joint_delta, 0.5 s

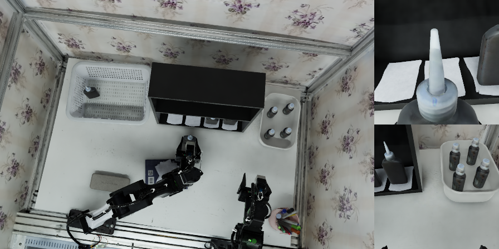R joints -2 44 30 -12 0 0, 295 -307 195, 91 -1 -42, -1 -100 0, 70. L joints -55 132 69 44 -59 -14, 414 -33 67, 98 10 -17, 9 -99 -6, 53. Camera 157 -62 1481, 22 4 -97, 20 -98 1

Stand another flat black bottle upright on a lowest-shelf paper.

R500500500500500500501 L520490519529525516495
